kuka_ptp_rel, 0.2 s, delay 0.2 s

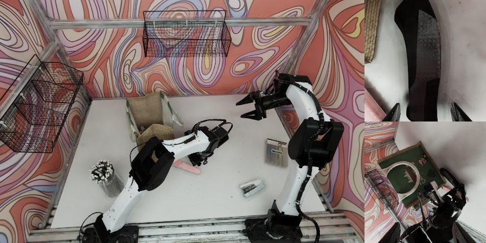R joints -9 117 112 -83 -58 23, 415 -232 235, 16 83 -53, -44 -42 -79, 60. L joints -54 136 110 -62 -18 -83, 313 -42 22, 27 16 -95, 49 -87 0, 58. Camera -110 46 827, 62 -3 -78, -5 -100 0

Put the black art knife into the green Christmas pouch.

R: GRIP(59.6)
L: PTP_REL {A1 -0.04, A2 0.26, A3 0.08, A4 -0.25, A5 -0.10, A6 -0.06}
L: GRIP(41.2)
